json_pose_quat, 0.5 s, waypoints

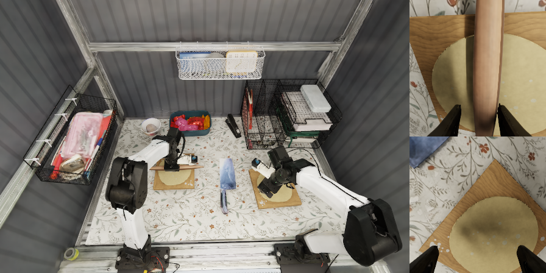R 261 -220 84, 27 9 -96, 70 -70 13, 88. L 381 210 52, 19 1 -98, -98 0 -19, 42. Camera -117 65 882, 63 -1 -77, -2 -100 -1
{"right": {"position": [0.261, -0.220, 0.084], "rotation": [0.012, 0.912, 0.386, 0.141], "gripper": 0.088}, "left": {"position": [0.381, 0.210, 0.052], "rotation": [0.073, -0.703, 0.705, -0.064], "gripper": 0.042}}

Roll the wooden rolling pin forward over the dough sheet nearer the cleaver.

{"right": {"position": [0.262, -0.220, 0.084], "rotation": [0.012, 0.911, 0.386, 0.141]}, "left": {"position": [0.378, 0.211, 0.045], "rotation": [0.070, -0.705, 0.703, -0.062]}}
